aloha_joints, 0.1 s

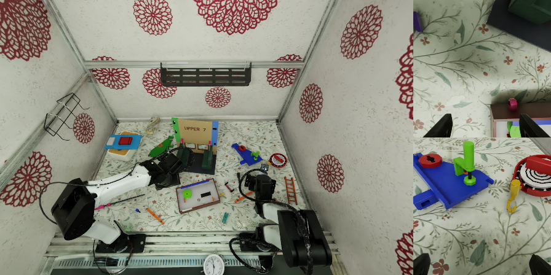R joints 1 70 6 28 13 9, 287 -337 46, 82 -21 -54, -25 -97 0, 93. L joints -43 88 57 -44 -10 -56, 250 114 83, 32 -4 -95, 23 -97 12, 64. Camera -130 -64 879, 64 0 -77, -1 -100 0
[-0.745, 1.538, 0.986, -0.770, -0.170, -0.986, 0.69, 0.020, 1.227, 0.101, 0.497, 0.233, 0.153, 1.00]

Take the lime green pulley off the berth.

[-0.812, 1.660, 1.131, -0.917, -0.069, -1.082, 0.68, 0.020, 1.227, 0.101, 0.497, 0.233, 0.153, 1.00]
